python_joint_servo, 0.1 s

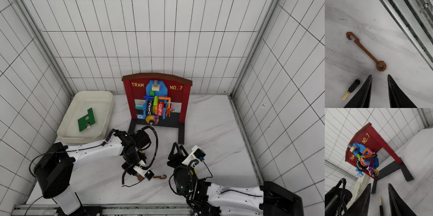R joints 68 58 14 40 65 50, 233 -136 194, 100 5 -4, 1 -70 -71, 35. L joints -49 99 68 -57 15 82, 170 46 58, -19 -19 -96, -75 66 2, 33. Camera -120 -62 880, 64 0 -76, 0 -100 0
right.servo_j([1.189, 1.020, 0.243, 0.690, 1.138, 0.880])
right.gripper.move(0.035)
left.servo_j([-0.852, 1.730, 1.181, -1.000, 0.260, 1.438])
left.gripper.move(0.033)

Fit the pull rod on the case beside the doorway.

left.servo_j([-0.859, 1.719, 1.178, -1.022, 0.227, 1.440])
